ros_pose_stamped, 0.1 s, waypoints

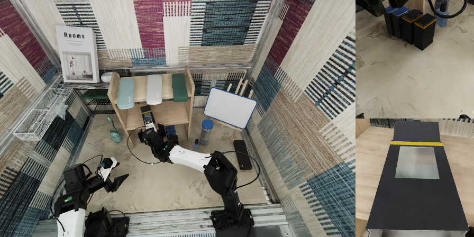R 422 96 222, 91 28 -31, 31 -95 3, 91. L 196 218 210, 60 -67 -43, -75 -67 -1, 74. Camera -83 -31 900, 64 -4 -77, -6 -100 0
right_pose: {position: {x: 0.4216, y: 0.0956, z: 0.2219}, orientation: {x: -0.798, y: -0.135, z: -0.583, w: 0.077}}
right_gripper: {position: 0.0915}
left_pose: {position: {x: 0.1957, y: 0.2176, z: 0.2105}, orientation: {x: 0.772, y: -0.347, z: 0.488, w: 0.216}}
left_gripper: {position: 0.0745}

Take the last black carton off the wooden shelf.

right_pose: {position: {x: 0.4343, y: 0.0949, z: 0.2344}, orientation: {x: -0.793, y: -0.126, z: -0.591, w: 0.082}}
right_gripper: {position: 0.0920}
left_pose: {position: {x: 0.1952, y: 0.2181, z: 0.2101}, orientation: {x: 0.771, y: -0.347, z: 0.489, w: 0.215}}
left_gripper: {position: 0.0747}
